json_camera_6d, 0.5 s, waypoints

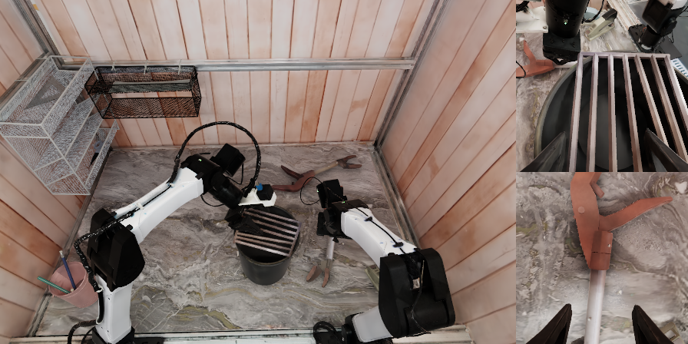R 242 179 898, 22 33 92, 97 6 -25, 60. L 10 131 781, 73 62 31, -31 69 -65, 72. Camera 884, -1 -64 -77
{"right": {"position": [0.242, 0.179, 0.898], "rotation": [0.136, -0.943, 0.305, 0.966, 0.057, -0.253], "gripper": 0.060}, "left": {"position": [0.010, 0.131, 0.781], "rotation": [0.613, -0.380, -0.692, -0.311, 0.690, -0.654], "gripper": 0.072}}

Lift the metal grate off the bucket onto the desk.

{"right": {"position": [0.240, 0.120, 0.934], "rotation": [-0.464, -0.772, 0.435, 0.874, -0.478, 0.083], "gripper": 0.060}, "left": {"position": [0.010, 0.130, 0.781], "rotation": [0.613, -0.367, -0.700, -0.296, 0.714, -0.634], "gripper": 0.072}}
